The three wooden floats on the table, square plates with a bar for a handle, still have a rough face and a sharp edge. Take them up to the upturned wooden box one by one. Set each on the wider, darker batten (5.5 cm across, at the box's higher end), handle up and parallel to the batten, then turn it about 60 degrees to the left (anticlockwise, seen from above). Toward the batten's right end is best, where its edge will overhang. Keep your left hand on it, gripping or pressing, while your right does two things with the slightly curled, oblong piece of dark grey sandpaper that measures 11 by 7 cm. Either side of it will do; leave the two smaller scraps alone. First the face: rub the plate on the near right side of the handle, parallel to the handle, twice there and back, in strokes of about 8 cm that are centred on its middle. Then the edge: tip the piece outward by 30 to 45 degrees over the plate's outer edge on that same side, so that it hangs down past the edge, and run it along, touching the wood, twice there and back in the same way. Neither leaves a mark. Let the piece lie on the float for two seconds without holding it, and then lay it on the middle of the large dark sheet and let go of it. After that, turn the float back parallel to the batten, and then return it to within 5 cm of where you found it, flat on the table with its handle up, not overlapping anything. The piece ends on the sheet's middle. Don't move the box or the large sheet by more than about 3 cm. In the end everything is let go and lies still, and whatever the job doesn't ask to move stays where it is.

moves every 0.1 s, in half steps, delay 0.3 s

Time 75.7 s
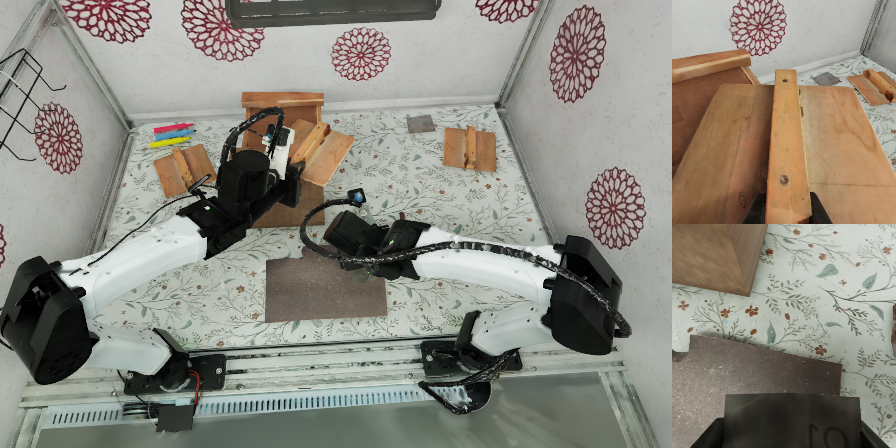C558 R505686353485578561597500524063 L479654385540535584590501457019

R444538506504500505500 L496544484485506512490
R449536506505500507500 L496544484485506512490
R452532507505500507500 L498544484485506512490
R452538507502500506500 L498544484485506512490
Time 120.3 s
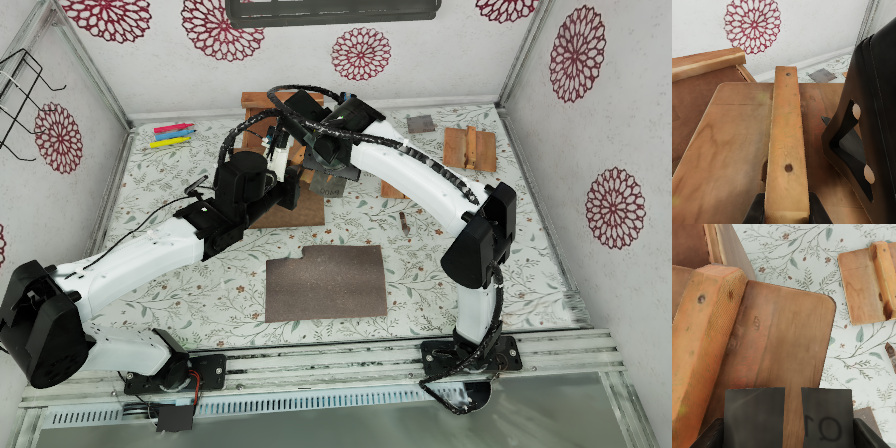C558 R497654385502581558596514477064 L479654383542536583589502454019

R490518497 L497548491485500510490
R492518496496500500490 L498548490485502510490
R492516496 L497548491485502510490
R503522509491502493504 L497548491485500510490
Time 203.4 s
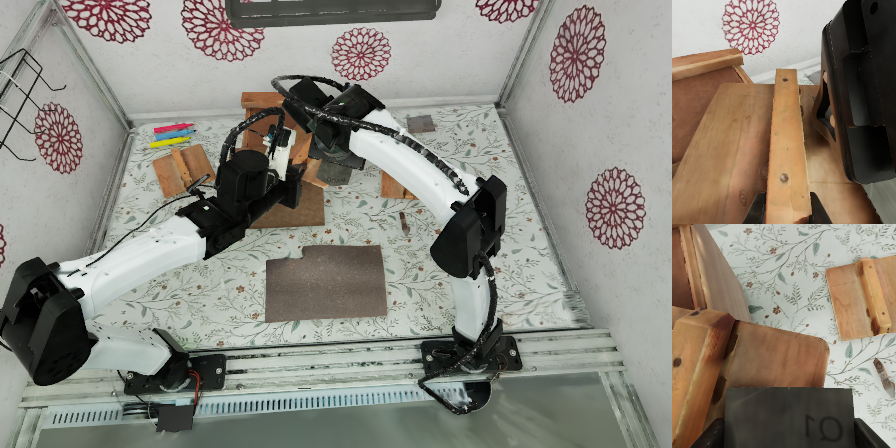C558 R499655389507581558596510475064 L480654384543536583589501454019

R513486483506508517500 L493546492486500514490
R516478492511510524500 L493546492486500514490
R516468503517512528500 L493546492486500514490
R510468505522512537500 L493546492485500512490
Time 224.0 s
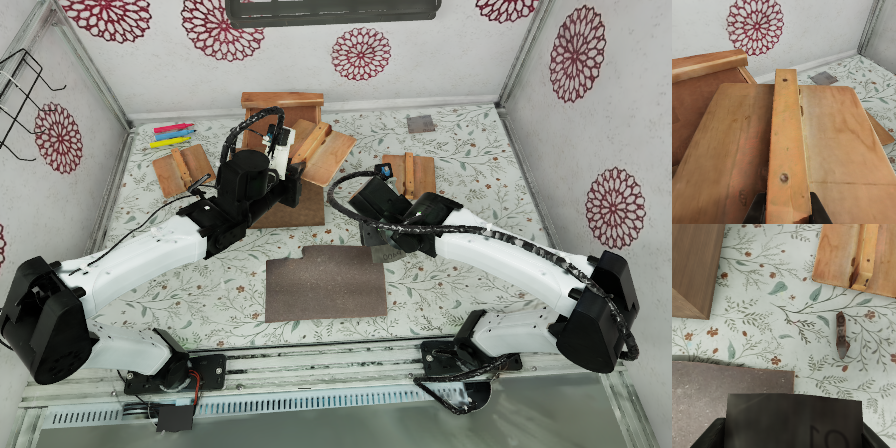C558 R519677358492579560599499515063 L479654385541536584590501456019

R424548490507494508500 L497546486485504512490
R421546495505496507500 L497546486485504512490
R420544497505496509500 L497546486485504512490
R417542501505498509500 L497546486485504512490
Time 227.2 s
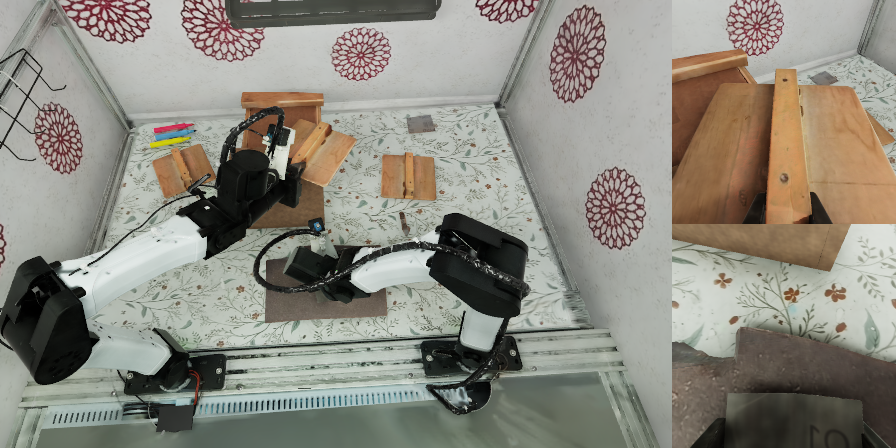C558 R487708353482576562596501527063 L479654384541536584590501456019

L497546486485504512490
R500504500 L497546486485504512490
R500508500 L497546486485504512490
R500508500500500500524 L497546486485504512490
R500506500500500500524 L497546486485504512490
R502504499500500500515 L497546486485504512490
R502504499 L497546486485504512490
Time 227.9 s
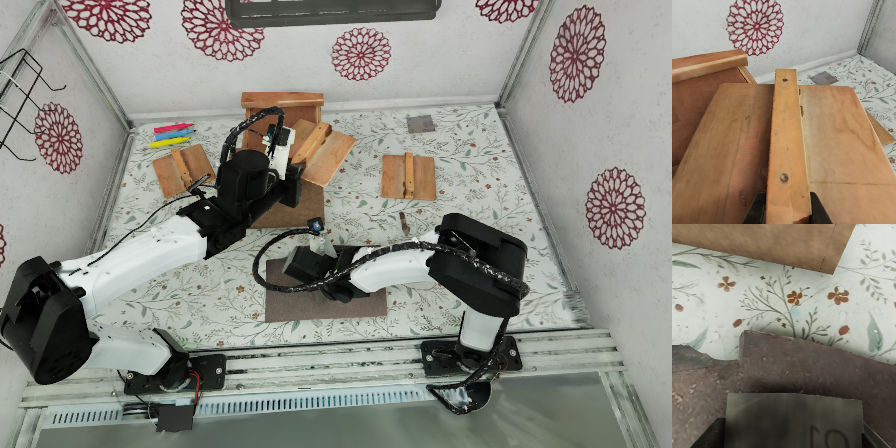C558 R487708353481576562596502527071 L479654384541536584590501456019

R504504499 L497546486485504512490
R504504499 L497546486485504512490
R514476497500494500500 L497546486485504512490
R522448496503486501500 L497546486485504512490
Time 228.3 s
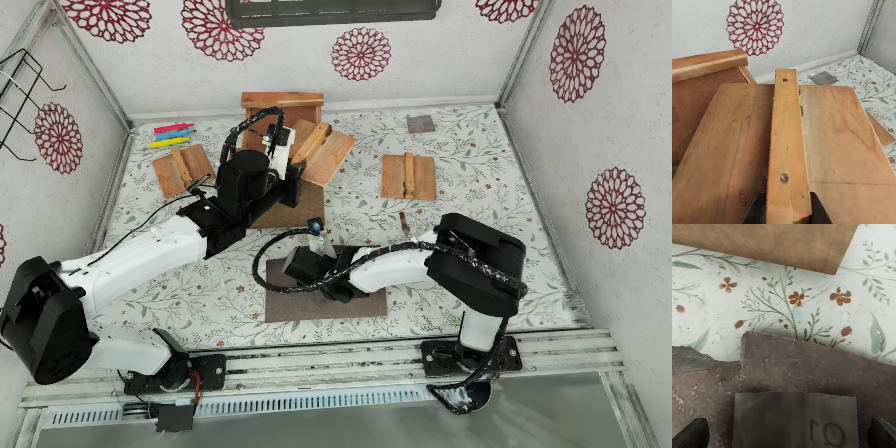C558 R486708353481576562596502527086 L479654384541536584590501456019

R525444497501486502500 L497546486485504512490
R532450495501484502500 L499516492494508507490
R538472494497484497500 L502488495502512499490
R548486491495480493500 L504460500512516493490
R544482492496480495500 L508432504520518486490
R552466496497474499496 L502432506521530488490
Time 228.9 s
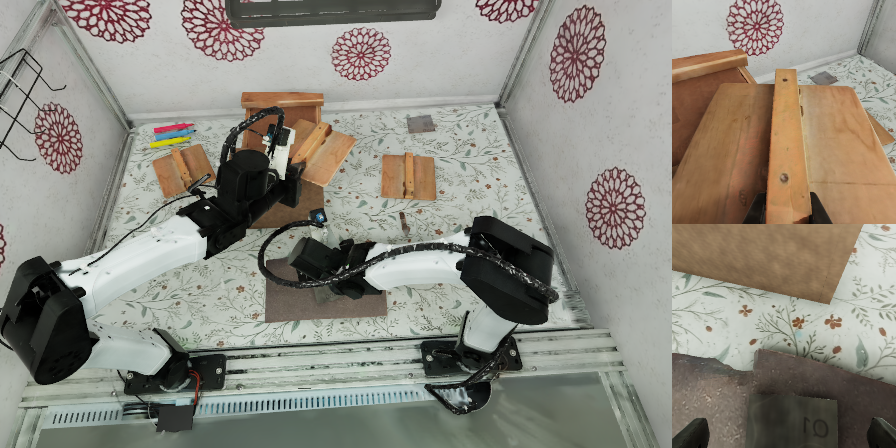C558 R489698354474572564595506532086 L479654385542536583589501455019

R561458499498468501500 L496434508521542488490
R567452503498462501492 L494434507522550490490
R563452504498458501494 L496434506522556490490
R553454504497454499492 L505436502523560492490
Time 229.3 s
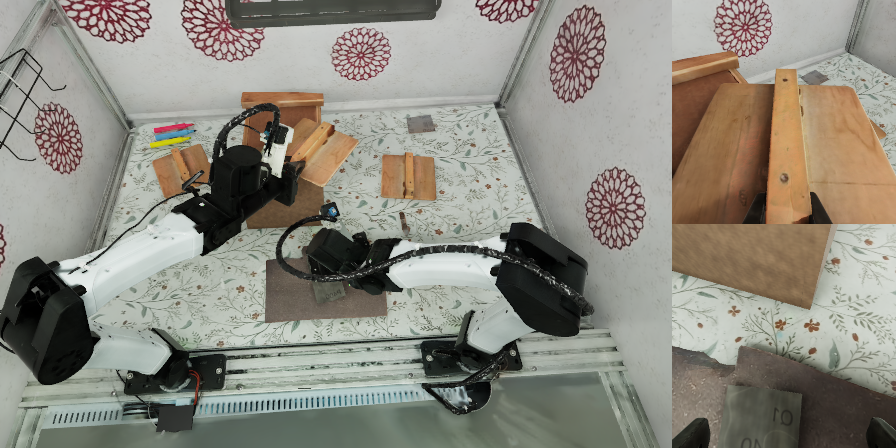C558 R496692355469571563592507538083 L478654386551536578584500446019

R548460502497450499494 L510438503523562492490
R539460503497446499492 L512440504523564494490
R532452505499442503494 L508442505521562494490
R517436511503438508492 L507444508521562494490
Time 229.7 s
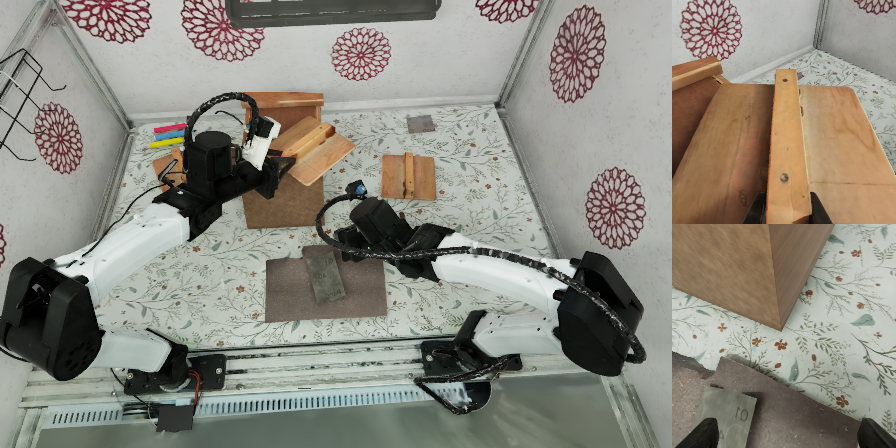C558 R508681361459568561587509549073 L475654389568534565569498428019

R506422515506436511494 L505446507522560496490
R495418517507434514492 L503448508522560496490
R491424516505434513494 L502450506522560496490
R485430516503434514495 L501452508521560494490
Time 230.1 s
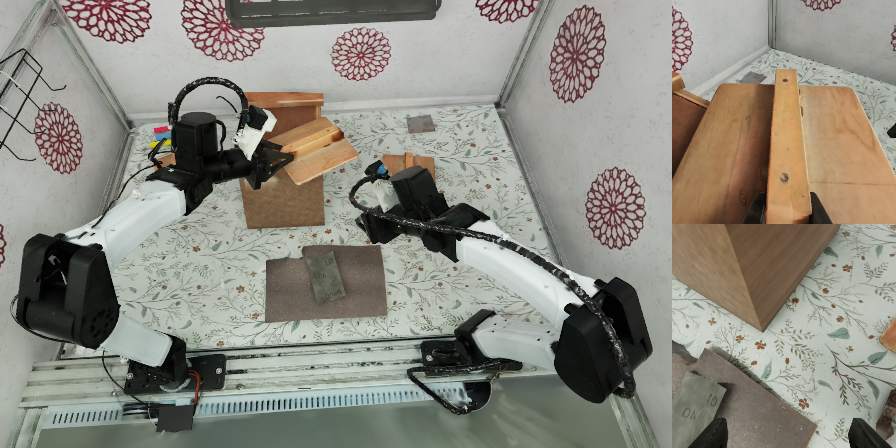C558 R516673368449567554578509562063 L475654392584533544547497412019

R480428516504432516500 L500454506521560494490
R474426516504432518500 L500466500518552496490
R471426515505432519500 L497476492514542497490
R462430514503434520500 L498478482511528496490
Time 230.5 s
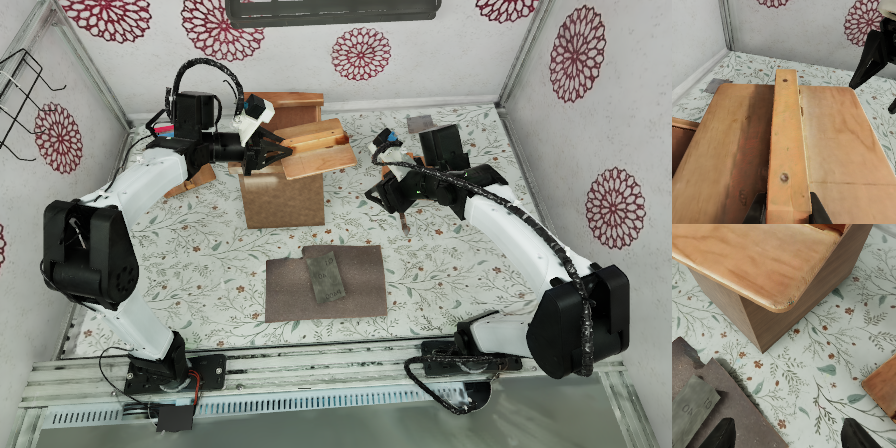C558 R518662377436564543561509579056 L475654396592533521523498403019

R458434513504434522500 L497478480509518495490
R467454493501450519500 L498476482509512495490
R467464486499454520500 L500476487507508495490
R466466483496456518500 L499476492507506495490
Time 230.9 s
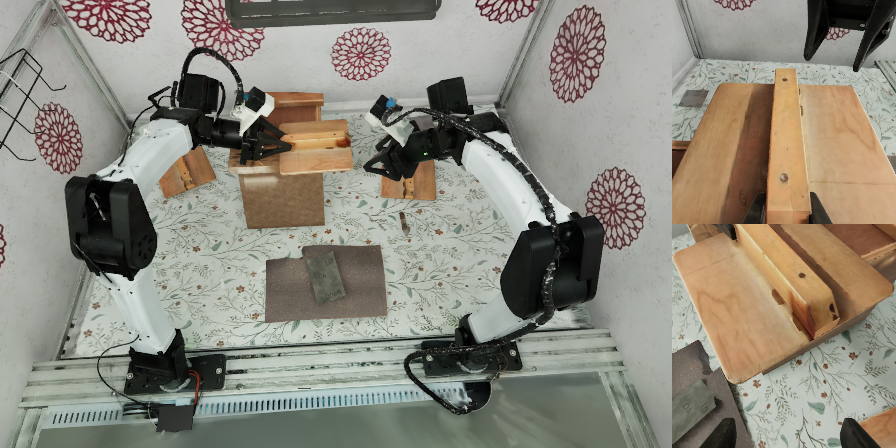C558 R514652388424559527538507592056 L475654396594533508508500400019

R463458497497458520500 L500478496507504495490
R472470487495468517500 L500476496507504495490
R474480476491470516500 L500482496503502497490
R473478472491472516500 L499484496499502496490
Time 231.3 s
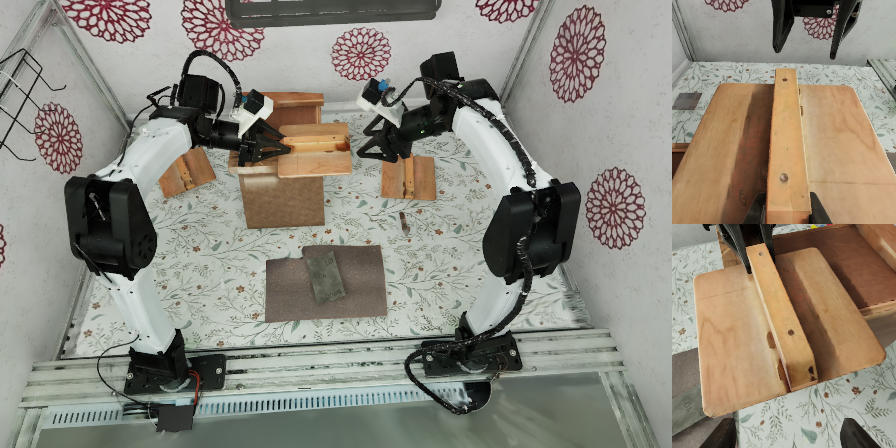C558 R510648393418556515521505598056 L475654395594533506506501400019

R469476479494474517500 L499488496497502497490
R470482477491476516500 L499488496497502497490
R473482474491478516500 L499490498497500497490
R476480477491478516500 L499490498497500497490
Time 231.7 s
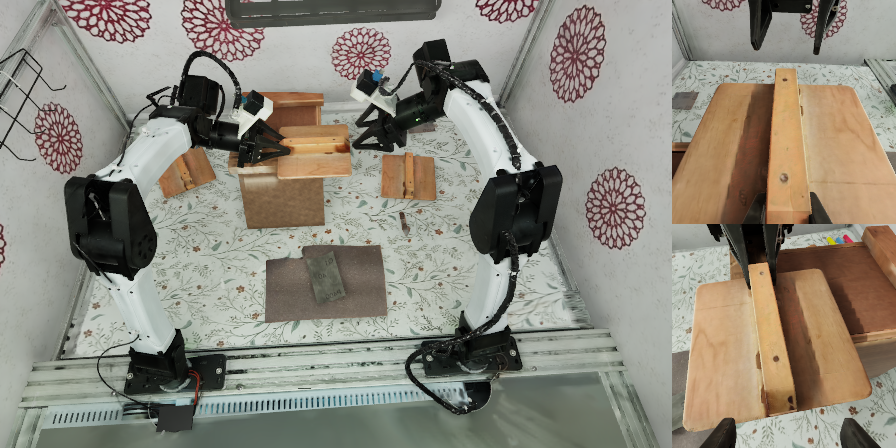C558 R507647395416554507511504599056 L475654394594533504505499400019

R476480477491480516500 L499492498495500498490
R477480479491480516500 L499494498495500498490
R481482473491484516500 L500494500
R485482471488486515500 L500494500
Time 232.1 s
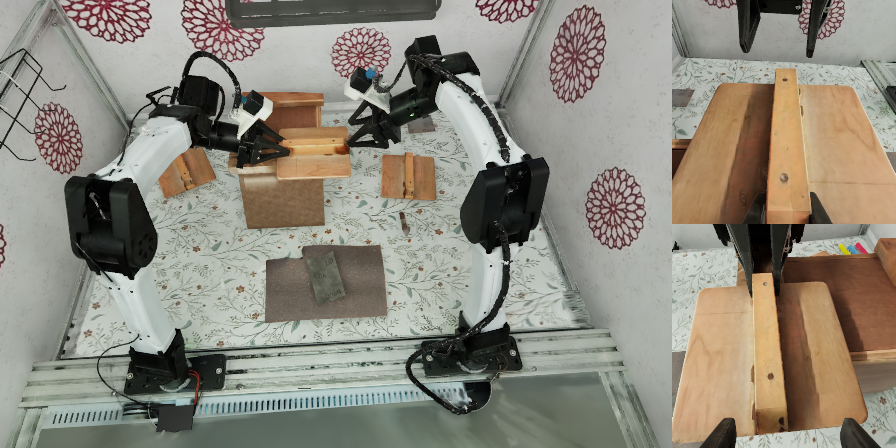C558 R504647396416554502504503600056 L475654394594533503505497400019

R491482469488490515500 L500492500
R490482472488490515500 L500492500
R490482474488492515500 L500494500
R490484474488492515500 L500494500
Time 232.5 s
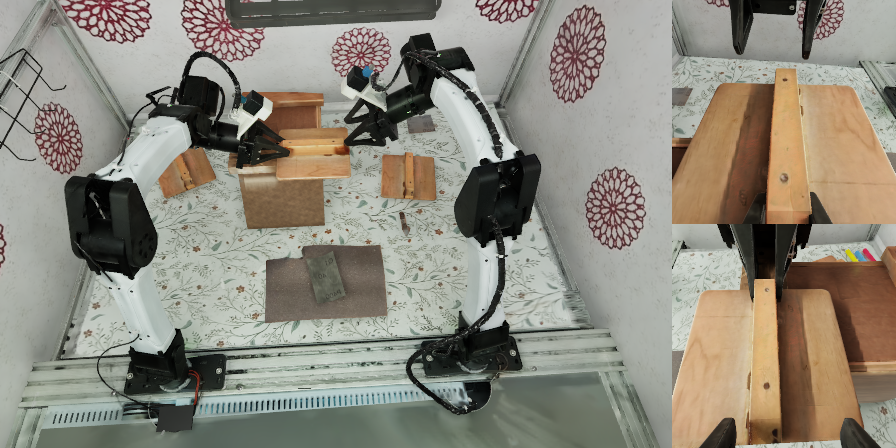C558 R503647396415553499501503600056 L475654393594533503505496400019

R492484477490494512500 L500494500
R494488483493494509500 L500494500
R496492489496496506500 L500494500
R496494495 L501494502
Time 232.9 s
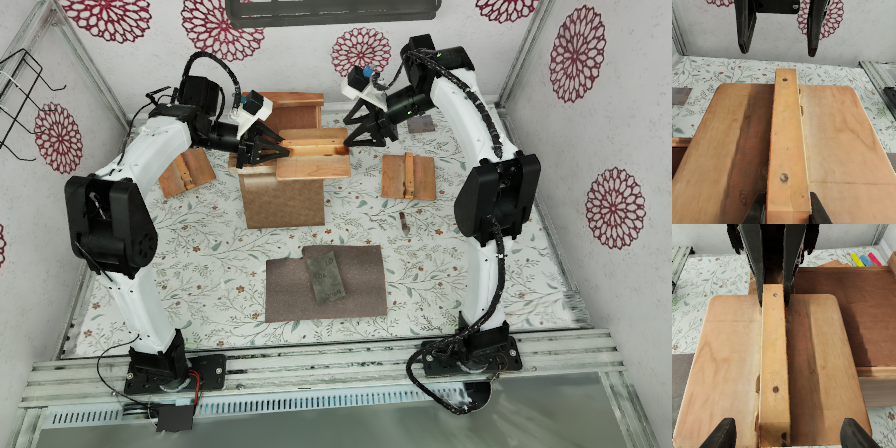C558 R503645394414550496498506600056 L475654393594533503505495400019

R497496499 L501494502
L501494502
L501494502
L501494502
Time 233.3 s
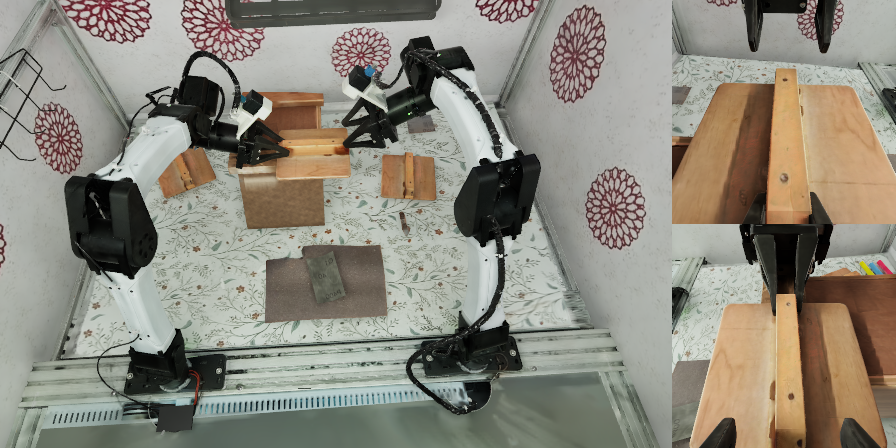C558 R502644392412548493496508600056 L475654393594533503505494400019

L501496502
L501496502
R501502504 L500496500
L500496500
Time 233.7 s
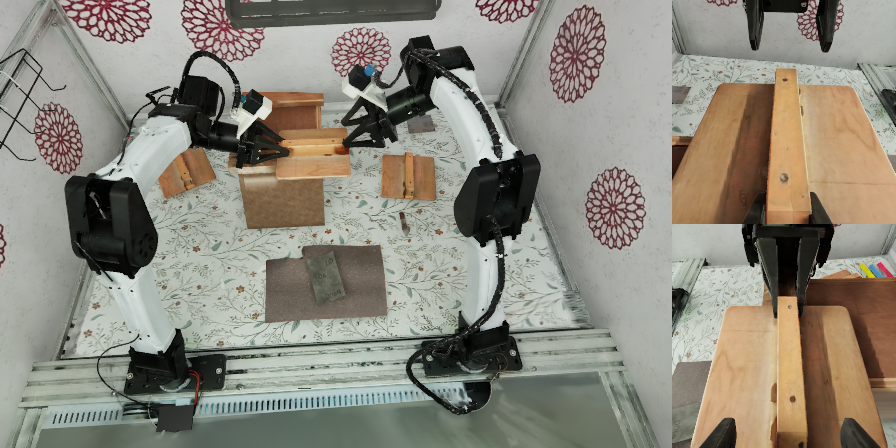C558 R502644392412547493496508600056 L475654393594533503505494400019

L500496500
L500496500
L501496502
L500496500
hold
R482512498
R469520497
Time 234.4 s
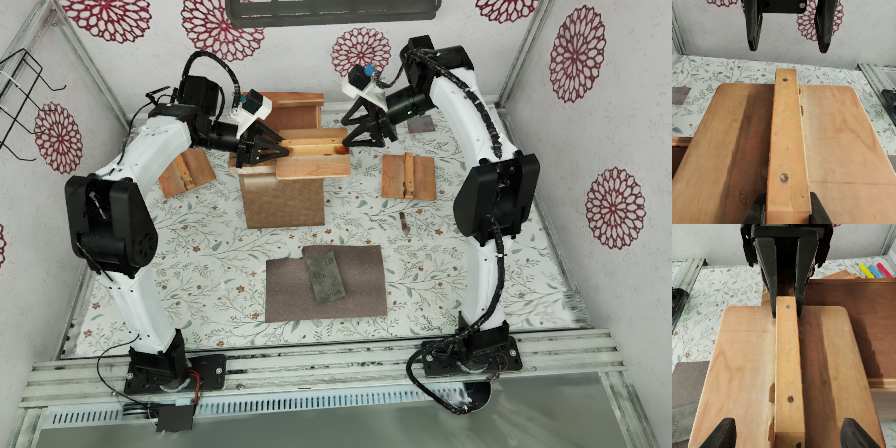C558 R502644393412547493496507600056 L475654393595532503505494400019

R460526496
R469514497
R482504502507504502494
R491500503507504502494
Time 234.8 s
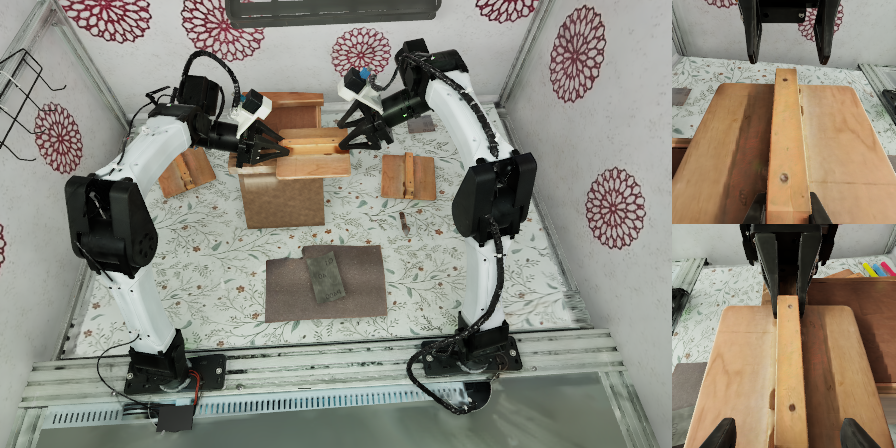C558 R498648392413548490495510599056 L475654394595532503505494400019

R494502500507504502500
R490498497509504501500
R492496495509502501500
R492492495509502501500
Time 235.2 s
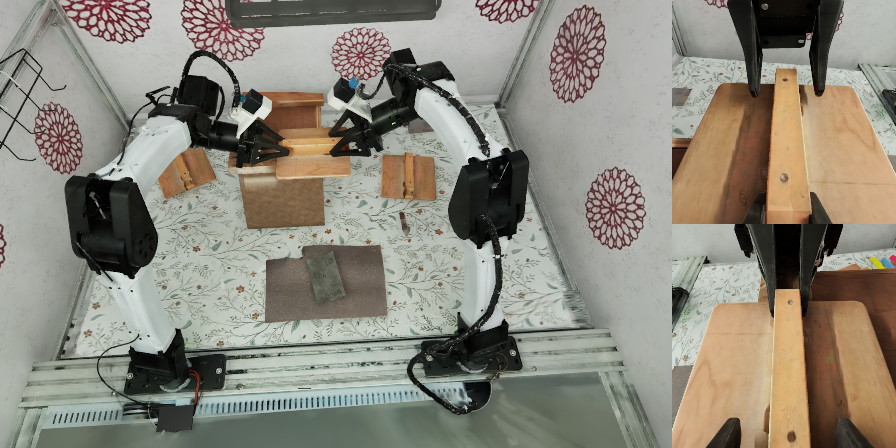C558 R495652393412547490495511599051 L475654394595532503505494400019

R492492496509502501500
R493494494506504500500
R495494493506504500500
R498492494
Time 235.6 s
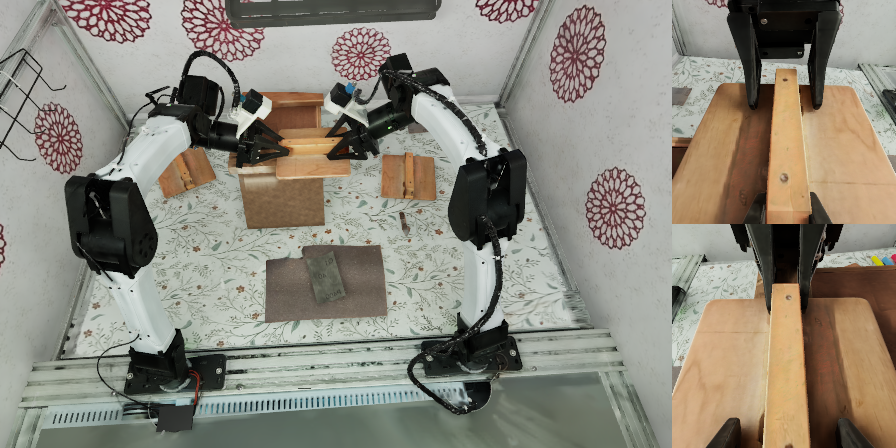C558 R494654392412547491495510599051 L474654394595532503505494400019

R500492494
R502492493
R502492493
R502492495
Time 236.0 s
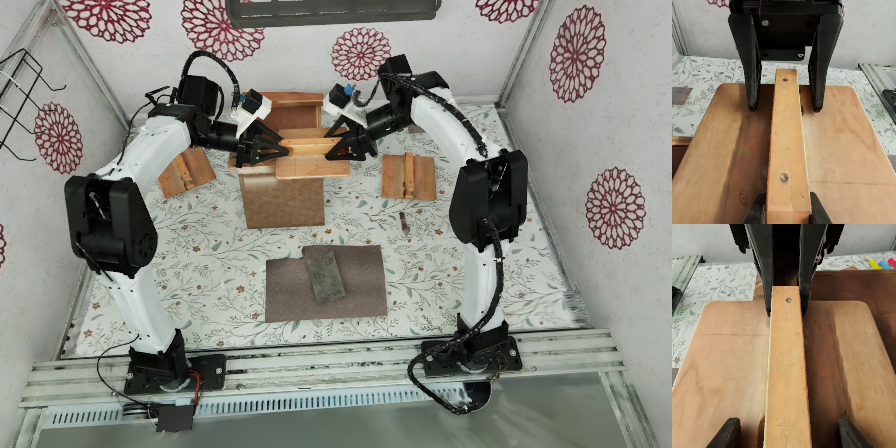C558 R493654392412547492495509599051 L474654394595532503505494400019

R501492497
R502494499
R503496501
R500496500
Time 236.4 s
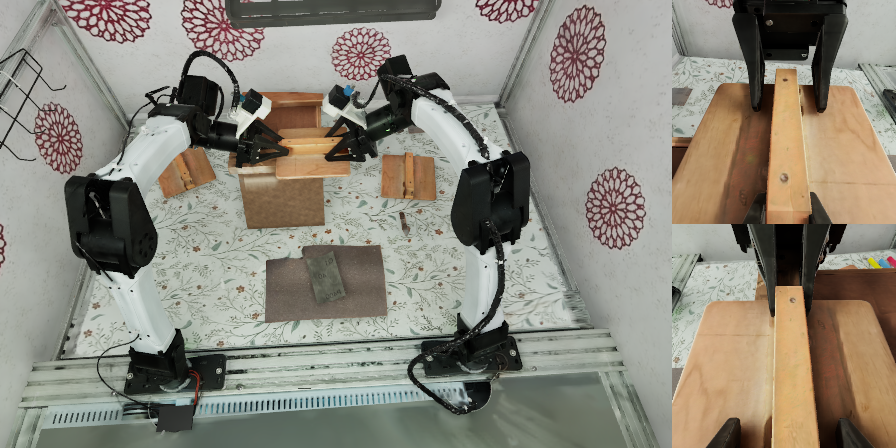C558 R493654392412548493496508600051 L474654394595532503505495400019

R501496502
hold
hold
R500496500500500500460
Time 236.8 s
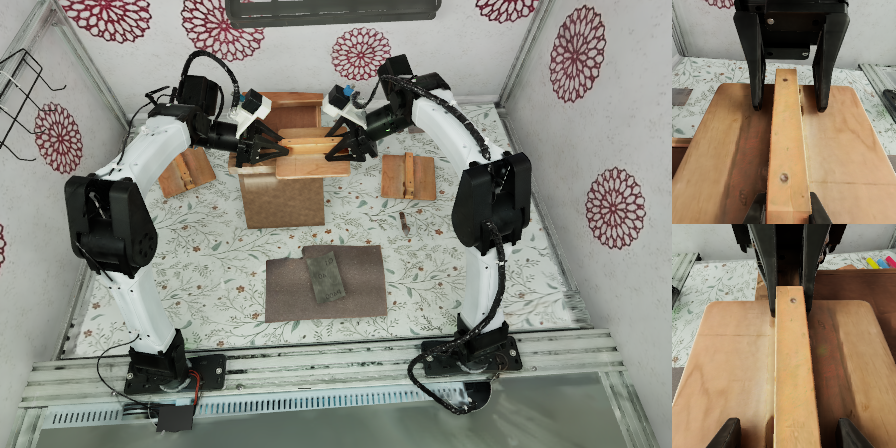C558 R493654392412548493496507600051 L474654394595532503505495400019

R500496500500500500460
R500498500500500500468
R499496498498498501481
R499496498498498501481
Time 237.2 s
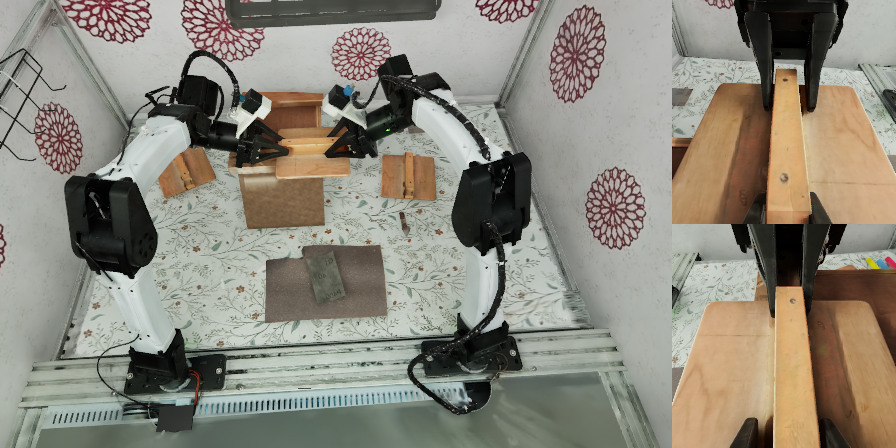C558 R493654392412548494497507600020 L475654393595532503505494400019

R499496498498498501481
L501500502500500500537
L501502502500500500537
L501504502501500502528
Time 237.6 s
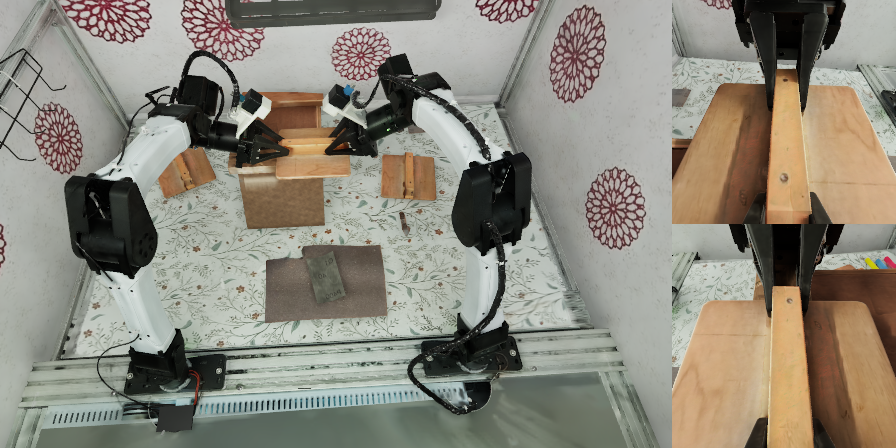C558 R493654392413548494497507600020 L475653393595532503505494400019

L499504503
R497504503 L499504503
R497504503 L499504503
R497504503 L500506500
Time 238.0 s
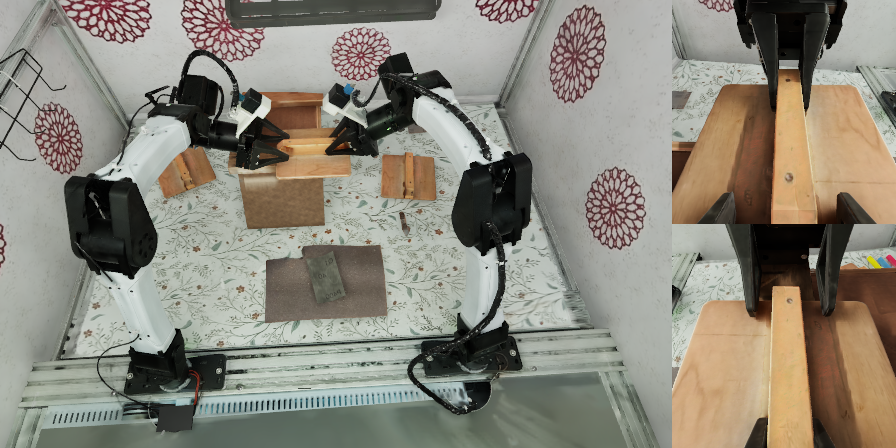C558 R493653391413549493497508600020 L475653393595531503504495400055

R497504503 L487482500496496501500
R500504504 L474458499496494501500
R499502503 L452444498498488501500
L433444497498486501500
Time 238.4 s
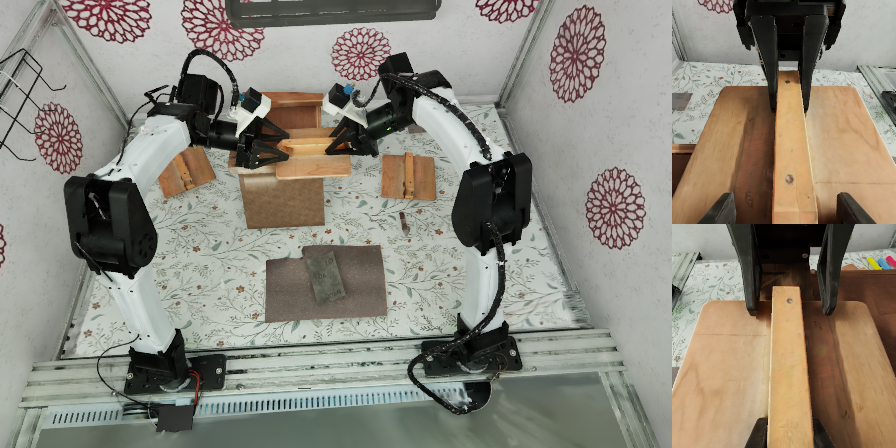C558 R493653391413548493496508600020 L475652393595531502504495400055

L420454491496484501500
L417460490496484501500
R511476507502518499490 L418468486496484500500
R521452509502534499490 L417472484496484500500
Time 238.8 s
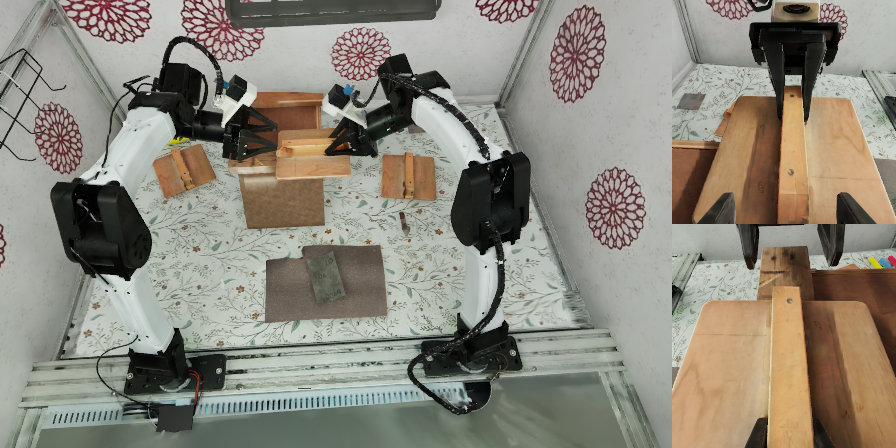C558 R493654391413548492496508600020 L466643395594532509511497401055

R544442516501548497490 L445480484495490498500
R564430523505556496490 L474486486
R582442538507560495490 L495494487
R589468546504564494490 L501496491
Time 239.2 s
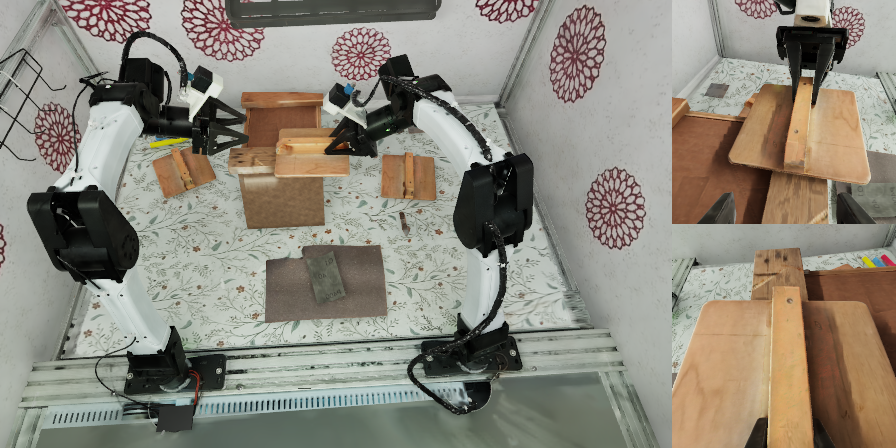C558 R494652391412548499504510599020 L452639394593533519521496402055

R591494550500562494490 L502494493
R590504552500562494490 L504494494
R590504552504560494490 L502494495
R592502551506560493490 L501496497
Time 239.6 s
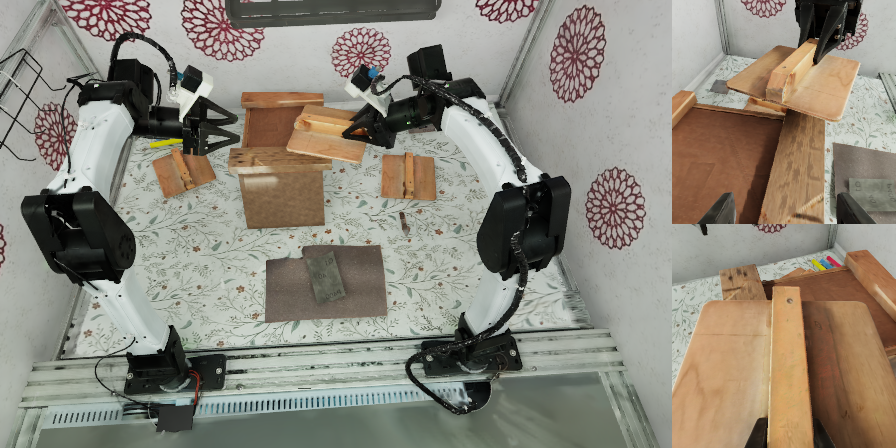C558 R506645395415548522530509595020 L451639394593533518521495402055

R591500550511558494490
R592500551511558494490
R592504551511558494490
R594504553512556493490
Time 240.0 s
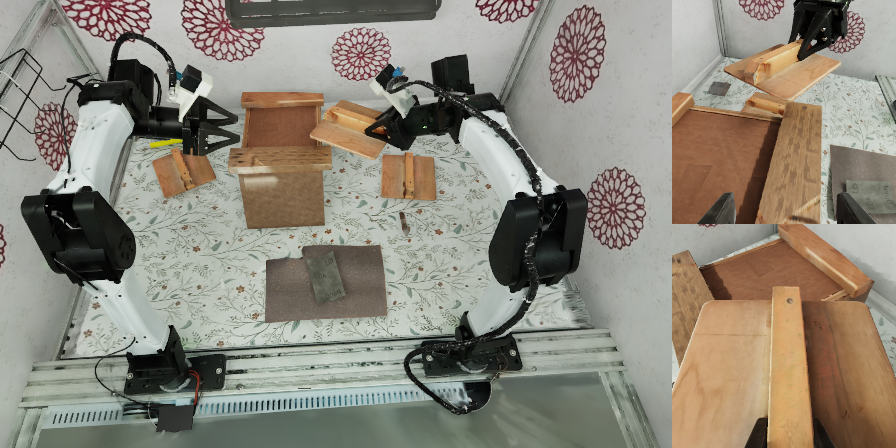C558 R518649402424551541553511584020 L452638393593532518521494402055

R594506553513556495490
R594504553515554494490
R593504551515554494490
R593502551517552494490
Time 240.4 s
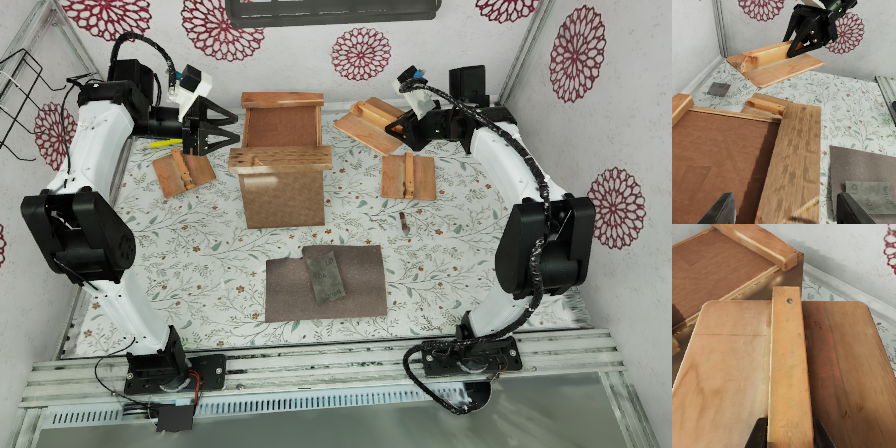C558 R530654407436553556570511570020 L452638393593532518521494402055

R593504549517552494490
R593506549517552494490
R593510551515550494490
R594514553515548494490
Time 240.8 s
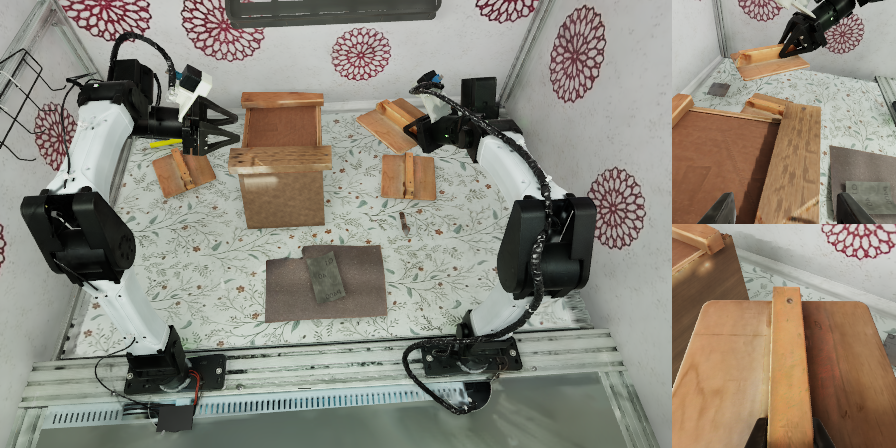C558 R541660413450555567583509555020 L452638393593532518521494402055

R594522553514548493490
R593534551511548494490
R591538550511546494490
R593536549512546493490
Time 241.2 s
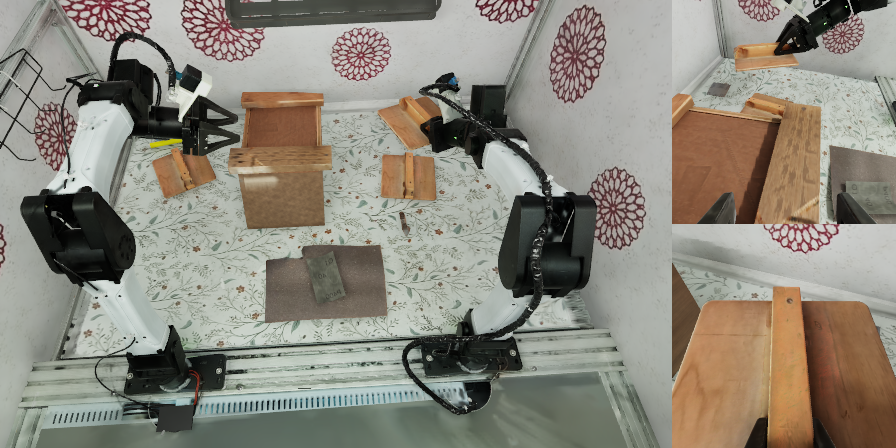C558 R552665419464554576592507539020 L452638393593532518521494402055

R593534549512544493490
R591532545514544493490
R589532546514542493490
R588534542514540493490
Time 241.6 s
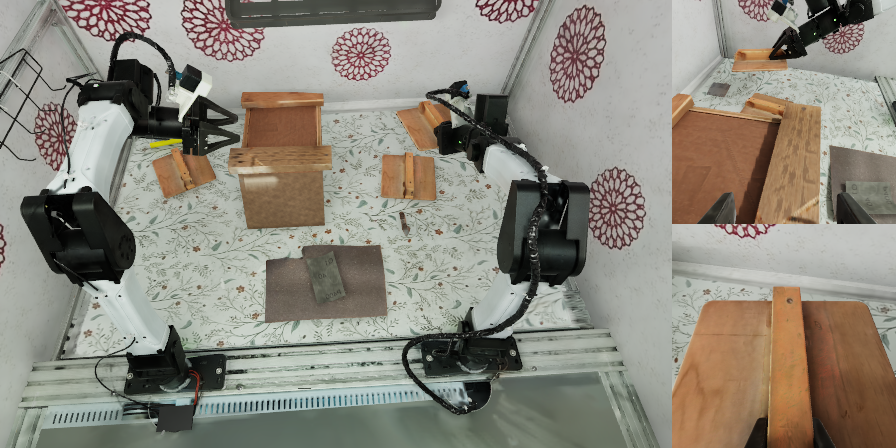C558 R562675424477556580597506524020 L452638393593532518521494402055

R586534543514540493490
R585536541514538493490
R582538538514538493490
R582538536516536492490
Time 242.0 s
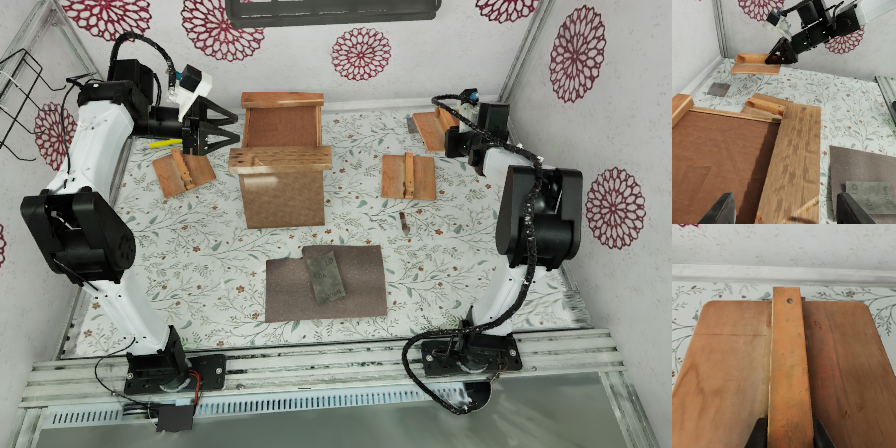C558 R572684429488556582599505511020 L452638393593532518521494402055

R579538535516536492490
R577538535516534492490
R561514527517528494490
R557508526519526493490
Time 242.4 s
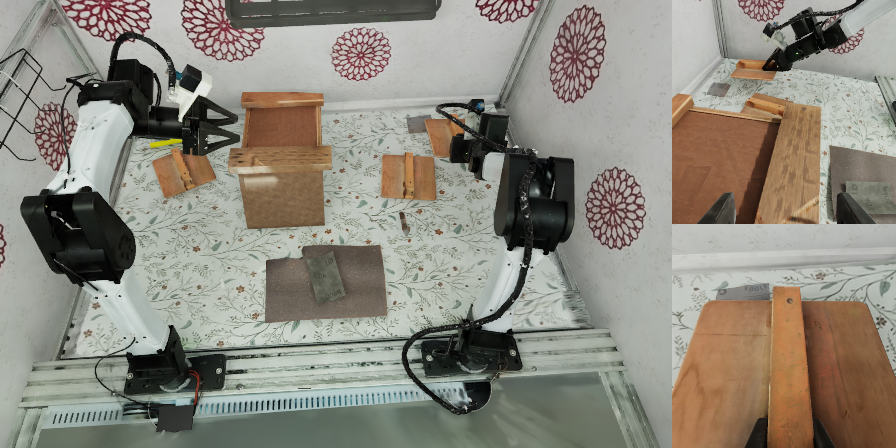C558 R580696434497557582600504501020 L452638393593532518521494402055

R553498527521526492490
R551502528520526491490
R546498521516524492490
R543492518516522492490
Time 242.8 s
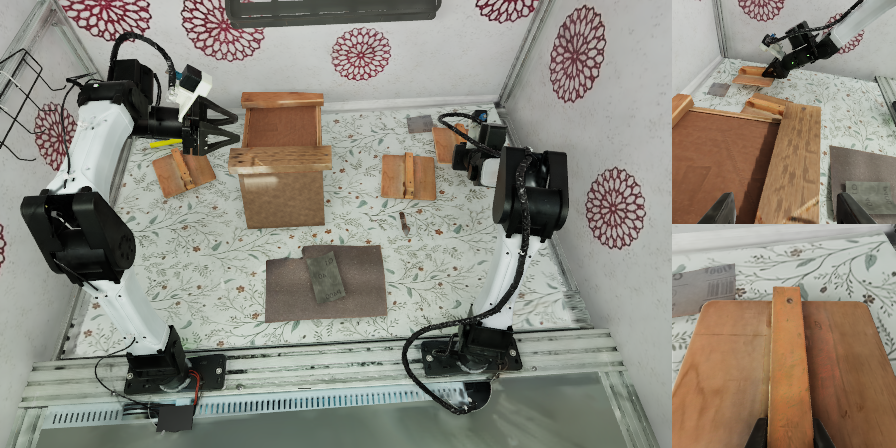C558 R584704436502557582600504494020 L452638393593532518521494402055

R539484520516522492490
R539490518516522492490
R537494514514520493490
R536498512512520493490
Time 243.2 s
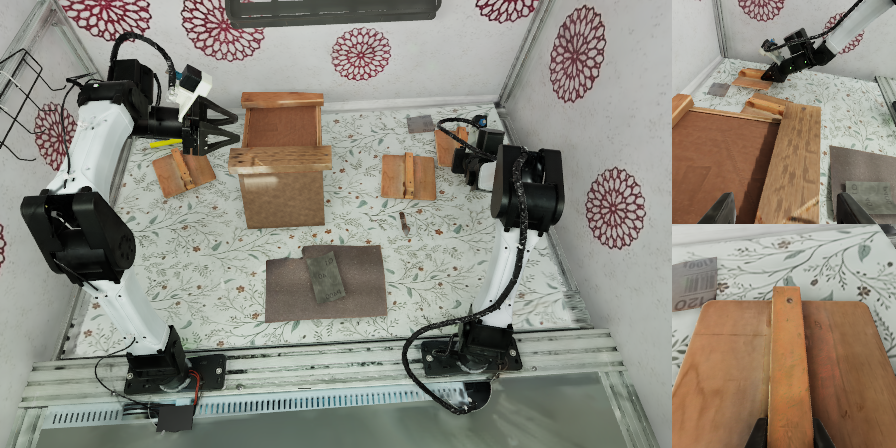C558 R586709437505556583600504491020 L452638393593532518521494402055

R535500508511520494490
R534504506509520495490
R534506505507520495490
R533504503505520496490
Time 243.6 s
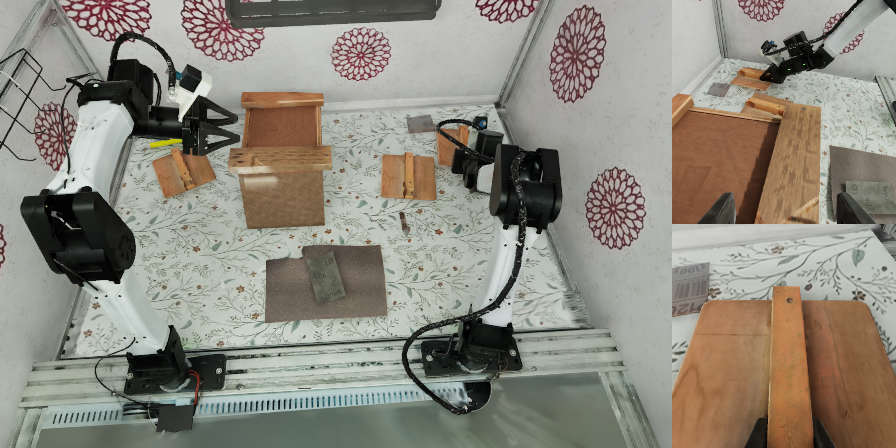C558 R587710438507553584599503490020 L452638393593532518521494402055

R532504501503518497490
R530502500502518495490
R530502500502518495490
R529502498502518495490
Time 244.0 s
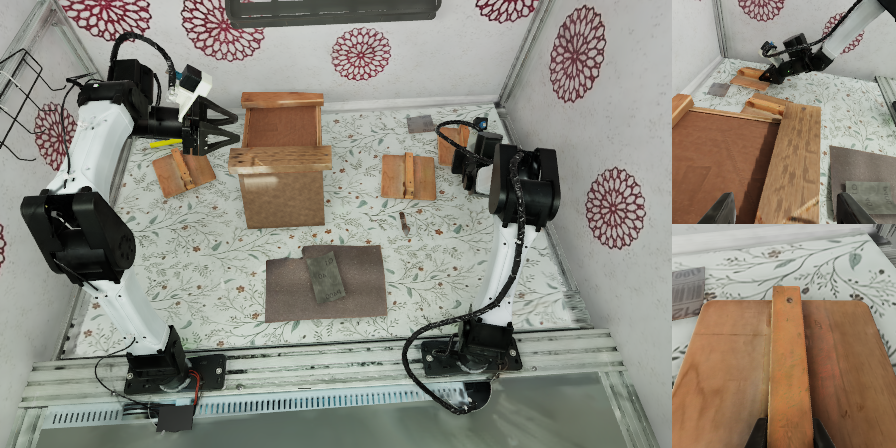C558 R587710439508552585599503489020 L452638393593532518521494402055

R529502498502518495490
R527502498500516496490
R523500498501514497490
R518498498501510497490
R512498498501506497490
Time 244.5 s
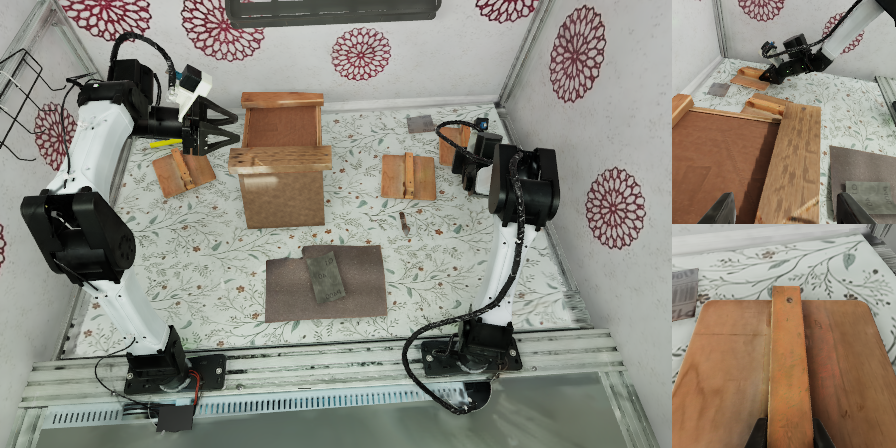C558 R589711439511551585599502486020 L452638393593532518521494402055

R506498500
hold
hold
R498496501
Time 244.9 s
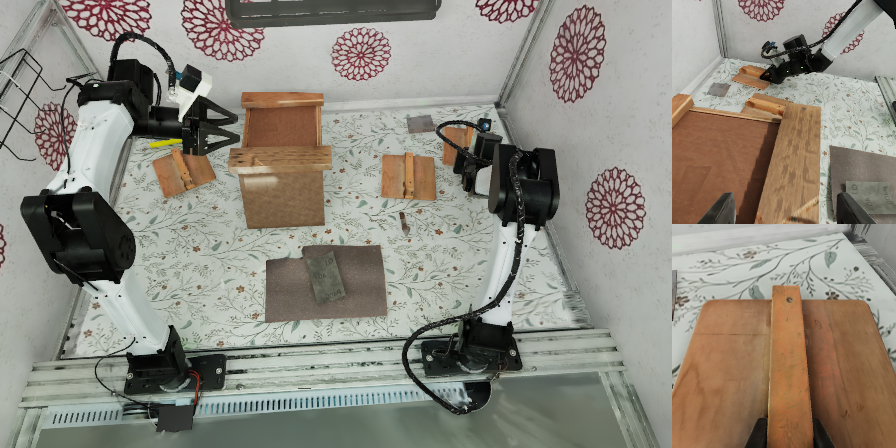C558 R591711439516551585598501481020 L452638393593532518521494402055

R496496501
R496496501
R494496502
R494496502
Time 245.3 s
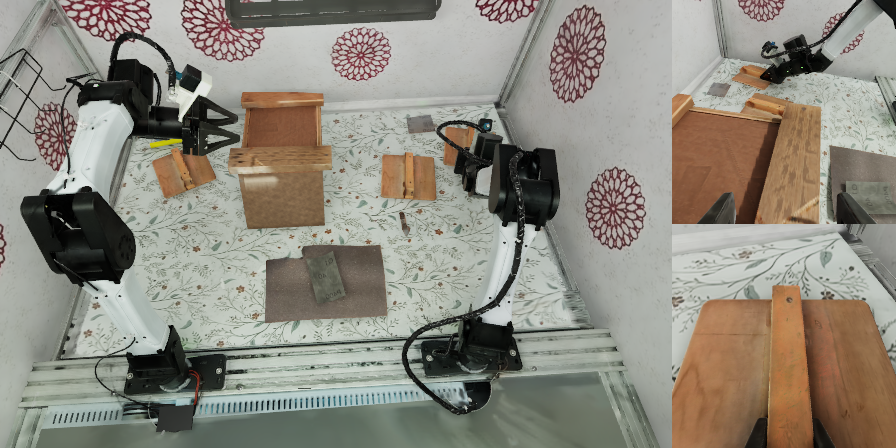C558 R592711439517551584598501480020 L452638393593532518521494402055

R494496500
R494496502
R496496501
R496496501
R496496501
R496498501
R498498501
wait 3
R502498499500500500536
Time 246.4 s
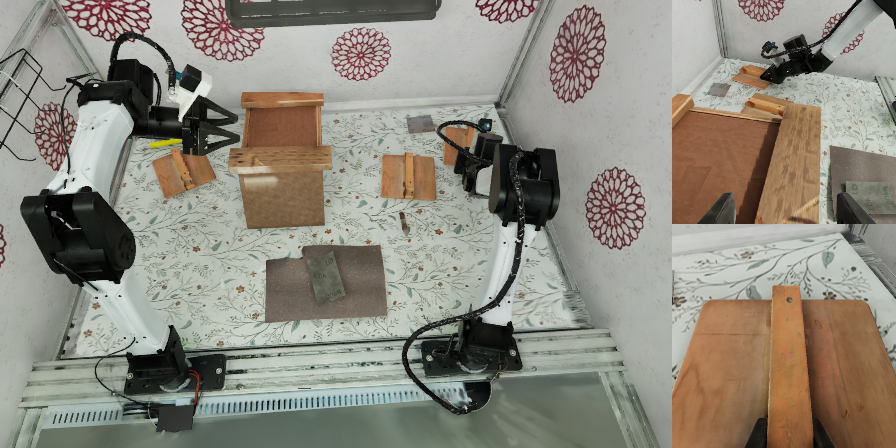C558 R591711439516551585598501481019 L452638393593532518521494402055

R502498499500500500536
R500498500500500500528
hold
R499504496
R500504496
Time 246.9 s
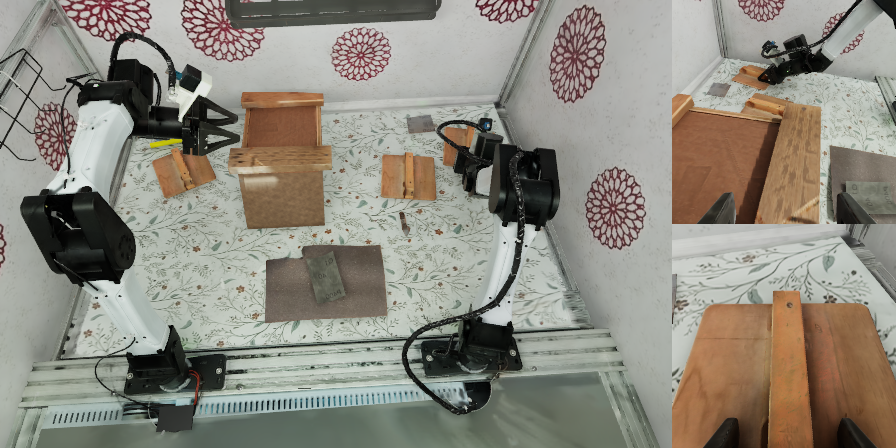C558 R591710439515550585598501481054 L452638393593532518521494402055

R500504496
R499478492
R497454486
R496434472
R492420462
R490428450
R489446440
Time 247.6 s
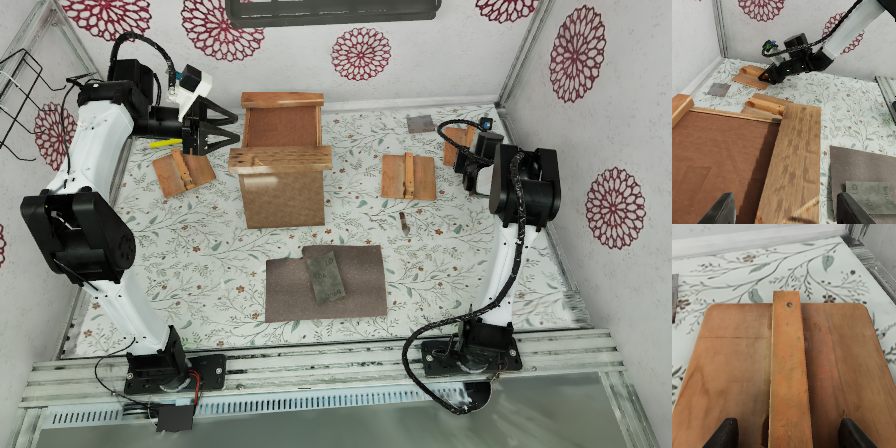C558 R591707438515550585598501481054 L452638393593532518521494402055

R492476454494502502500
R494496472492500501500
R498506488494500502500
R500510489492502503500
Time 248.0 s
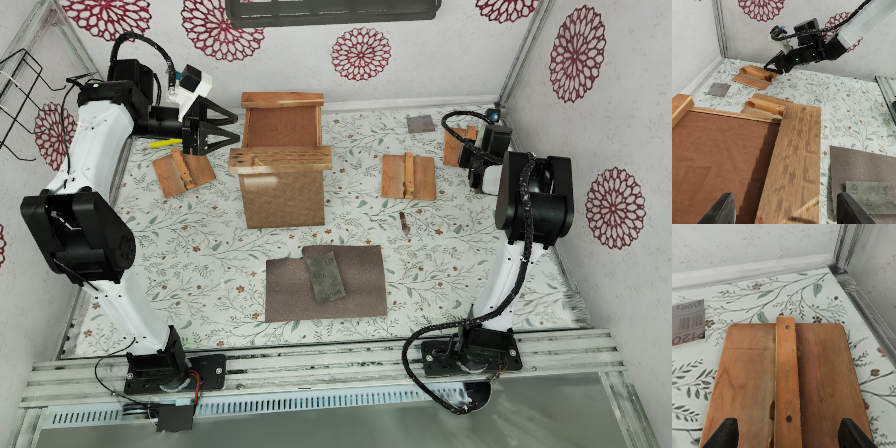C558 R590695431516548586598501481054 L452638393593532518521494402055

R499508492
R499506492
R500502494
R501498497
